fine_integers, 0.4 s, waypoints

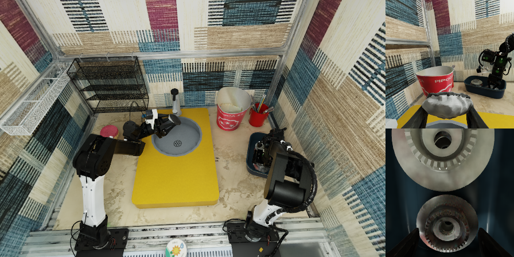R 291 -423 42, 25 -11 -96, -36 -93 1, 73. L 429 10 233, 22 -95 23, -96 -25 -12, 46. Camera -147 -75 853, 64 -1 -77, -4 -100 -2
29066,-42289,4210,30035,-5637,4206,7291,42931,1029,23280,11367,-10341,15894,4584

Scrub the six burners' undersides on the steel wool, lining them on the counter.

29091,-42310,4222,30024,-5636,4223,7178,42619,1076,23745,10871,-10376,16310,4052
